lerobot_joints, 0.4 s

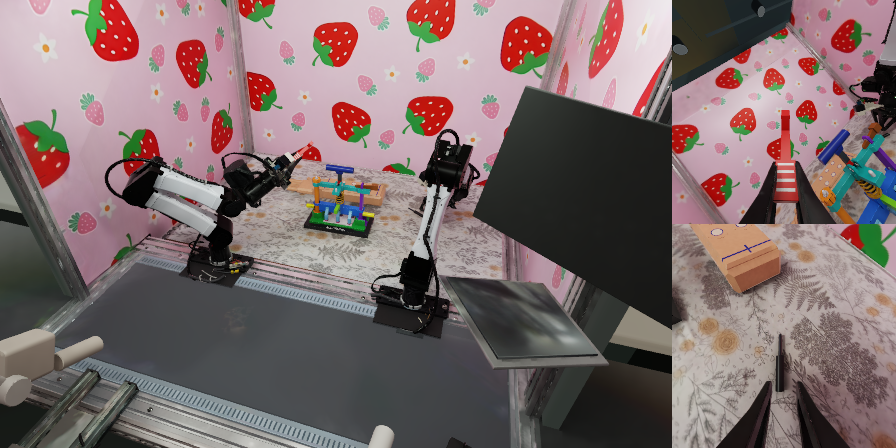R joints -9 117 75 -25 -39 -59, 450 -275 46, 40 58 -71, 83 -55 2, 27. L joints -62 41 9 56 -28 56, 193 113 305, 79 -49 36, -16 -74 -65, 17. Camera -871 -350 872, 78 25 -58, 30 -95 0
{"right_j1.pos": -9.3, "right_j2.pos": 116.9, "right_j3.pos": 74.5, "right_j4.pos": -24.8, "right_j5.pos": -39.3, "right_j6.pos": -58.9, "right_grip.pos": 29, "left_j1.pos": -61.7, "left_j2.pos": 40.9, "left_j3.pos": 9.2, "left_j4.pos": 56.0, "left_j5.pos": -27.6, "left_j6.pos": 56.2, "left_grip.pos": 18}

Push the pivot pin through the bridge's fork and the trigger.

{"right_j1.pos": -9.2, "right_j2.pos": 117.7, "right_j3.pos": 74.5, "right_j4.pos": -25.7, "right_j5.pos": -40.3, "right_j6.pos": -58.9, "right_grip.pos": 28, "left_j1.pos": -61.9, "left_j2.pos": 41.5, "left_j3.pos": 9.1, "left_j4.pos": 54.4, "left_j5.pos": -27.9, "left_j6.pos": 56.1, "left_grip.pos": 0}
